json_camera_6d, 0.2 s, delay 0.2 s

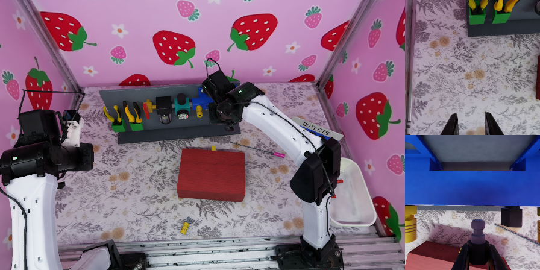R 65 -66 853, -6 5 100, 99 -9 6, 21. L -324 60 687, -3 6 100, 100 -3 4, 26. Camera 874, 1 -55 -84
{"right": {"position": [0.065, -0.066, 0.853], "rotation": [-0.092, -0.995, 0.042, 0.994, -0.090, 0.059], "gripper": 0.021}, "left": {"position": [-0.324, 0.060, 0.687], "rotation": [-0.029, -0.998, 0.060, 0.999, -0.027, 0.035], "gripper": 0.026}}

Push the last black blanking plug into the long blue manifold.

{"right": {"position": [0.064, -0.070, 0.855], "rotation": [-0.093, -0.995, 0.034, 0.994, -0.091, 0.062], "gripper": 0.000}, "left": {"position": [-0.324, 0.060, 0.687], "rotation": [-0.029, -0.998, 0.059, 0.999, -0.027, 0.034], "gripper": 0.027}}
